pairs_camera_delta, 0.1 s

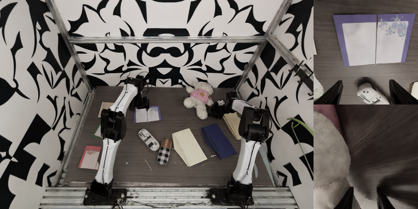R 352 56 1083, -55 21 81, 60 77 21, 32. L -101 35 993, 8 59 80, 99 -11 -2, 70. Camera 904, 1 -62 -78

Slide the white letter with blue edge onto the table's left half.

R: position x=+6 y=-13 z=-12 rotation rx=+1.8 ry=+1.2 rz=-0.9 grip=+1 | L: position x=+0 y=+0 z=+0 grip=+1
